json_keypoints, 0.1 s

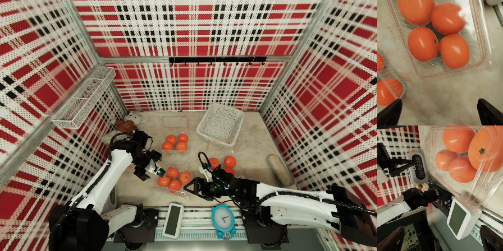R 92 40 152, 6 85 -52, -3 -52 -86, 94. L 204 233 140, 4 -27 -96, -83 52 -18, 94. Camera -51 54 796, 64 0 -77, -1 -100 0
{"right": {"points": [84.8, -62.6, 214.1, 94.0, 69.4, 201.1, 90.2, 10.4, 103.1]}, "left": {"points": [198.4, 265.1, 255.8, 155.9, 262.6, 129.8, 251.3, 203.1, 150.8]}}

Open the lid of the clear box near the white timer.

{"right": {"points": [86.5, -61.8, 217.6, 95.4, 70.3, 205.2, 90.8, 11.8, 107.0]}, "left": {"points": [198.8, 265.6, 253.7, 153.9, 265.6, 128.5, 249.9, 205.9, 146.4]}}
